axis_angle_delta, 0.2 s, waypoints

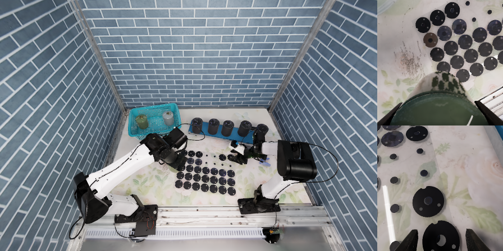R 281 -236 30, 29 67 -68, 91 -41 -1, 54. L 185 102 202, 25 -17 -95, -58 -82 0, 78. Camera -154 53 883, 63 -3 -78, -6 -100 -1

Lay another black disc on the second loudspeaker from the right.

right position: -0.2 -0.3 -1.3; rotation: -0.14 0.95 -0.27 0.4; gripper: 5.3
left position: 0.0 0.0 0.0; rotation: -0.65 -0.76 -0.09 0.1; gripper: 6.6
